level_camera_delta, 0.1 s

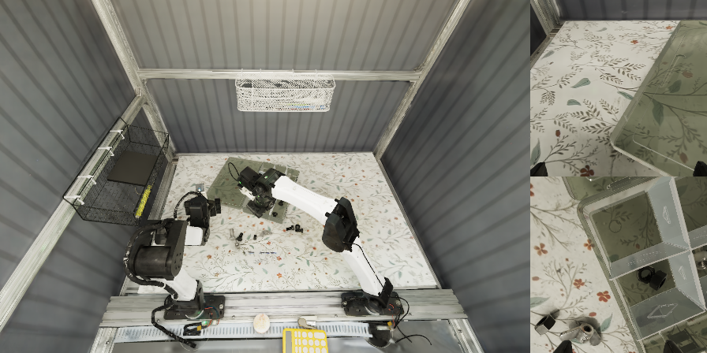R -17 766 463, -9 97 22, 65 -11 75, 58. L -265 797 523, -20 42 89, 98 9 18, 94. Camera 877, 0 77 64, 100 0 0

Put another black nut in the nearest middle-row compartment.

R501497466497484490501 L500500500500500500500
